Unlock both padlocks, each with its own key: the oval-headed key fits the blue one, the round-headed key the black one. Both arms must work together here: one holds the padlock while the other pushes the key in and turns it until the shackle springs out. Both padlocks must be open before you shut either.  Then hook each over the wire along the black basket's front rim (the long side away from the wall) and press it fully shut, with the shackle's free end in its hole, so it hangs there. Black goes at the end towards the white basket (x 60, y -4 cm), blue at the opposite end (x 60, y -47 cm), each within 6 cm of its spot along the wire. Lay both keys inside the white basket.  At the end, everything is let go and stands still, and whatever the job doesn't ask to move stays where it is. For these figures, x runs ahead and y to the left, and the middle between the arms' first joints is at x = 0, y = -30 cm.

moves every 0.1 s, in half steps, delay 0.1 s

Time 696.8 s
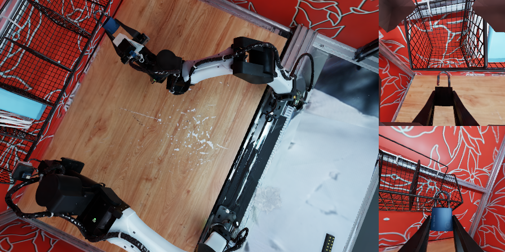C585 R446648337429469563570474566037 L404651237414544528537514592032

R494520501499500492490
R494520501499500492490 L504498497500500498490
R494520501499500492490 L507496495
R494520501499500492490 L509484495
R494520501499500492490 L511472494
R494520501499500492490 L511458494
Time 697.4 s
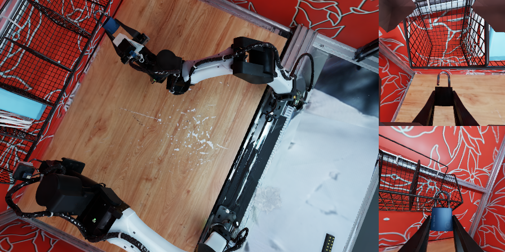C585 R446648337429469563570474566037 L405651237415546527537514592032

R494520501499500492490 L511452494
R494520501499500492490 L511450494
R494520501499500492490 L513452494
R494520499499500492490 L510456497
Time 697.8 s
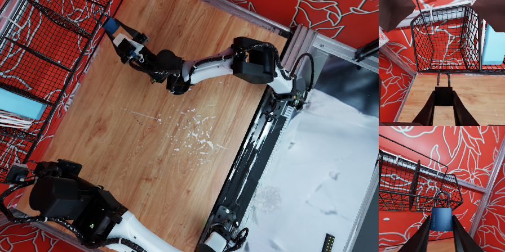C585 R446648337429469563570474566037 L405645237415545527537514592032

R494520501499500492490 L508464497503500504490
R494520501499500492490 L502468500505500505490
R494520501499500492490 L498470502505500509490
R494520501499500492490 L504472497505500509490
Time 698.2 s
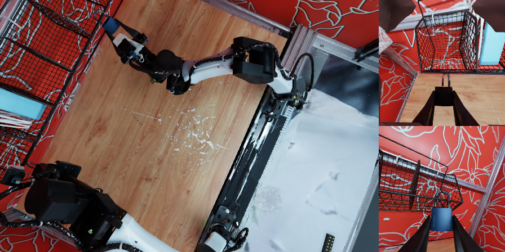C585 R446648337429469563570474566037 L406643236416547527537514592032

R494520501499500492490 L509474495505500509490
R494520501499500492490 L530486486503500504490
R494520501499500492490 L549500477500500500490
R494520501499500492490 L546464480503502504490
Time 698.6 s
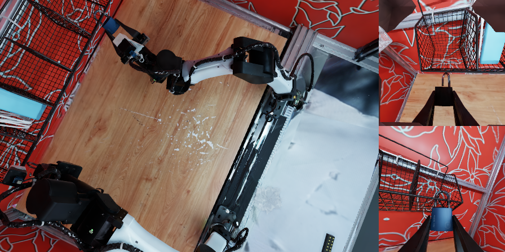C585 R446648337429469563570474566037 L409645235417549526537514592032

R494520501499500492490 L531422490506502511490
R494520501499500492490 L497410506508502515490
R494520501499500492490 L474418518508502517490
R494520501499500492490 L476456517506502511490
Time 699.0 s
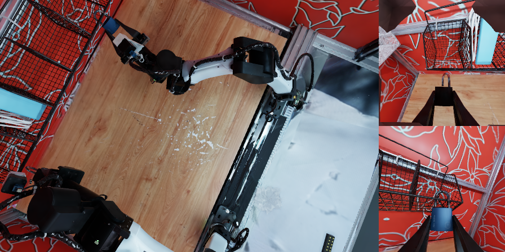C585 R446648337429469563570474566037 L410634234414543528537513592032

R494520501499500492490 L467500521501502504490
R494520501499500492490 L462518519498500500490
R494520501499500492490 L460504520501500504490
R494520501499500492490 L468490517501502508490
